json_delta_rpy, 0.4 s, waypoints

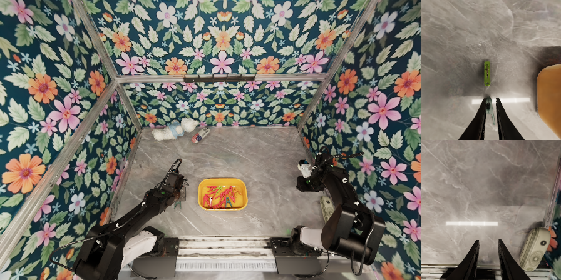R 238 -385 106, 20 1 -98, 0 -100 -1, 31. L 234 226 61, 46 -5 -89, -2 -100 5, 15. Camera -109 54 904, 63 1 -77, 0 -100 -1

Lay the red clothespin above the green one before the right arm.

{"right": {"position": {"x": 0.0, "y": 0.1, "z": 0.0}, "rotation": {"roll": 0.0, "pitch": 0.0, "yaw": 0.1}, "grip": 0.33}, "left": {"position": {"x": 7.2, "y": -60.8, "z": 42.7}, "rotation": {"roll": 6.3, "pitch": 0.7, "yaw": -26.0}, "grip": 0.15}}
